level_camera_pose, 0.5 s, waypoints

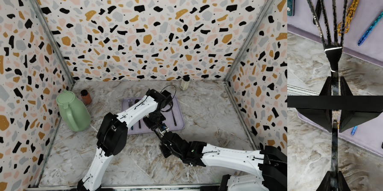R 102 788 340, -35 74 58, 85 0 52, 11. L 57 785 417, 2 100 -7, 86 2 52, 17. Camera 875, 0 77 64, 100 0 0
R526697335465574558585500552011 L514696354502600493586502552017

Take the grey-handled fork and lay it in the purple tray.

R526698334465575557585500552000 L514696354502600493586502551040
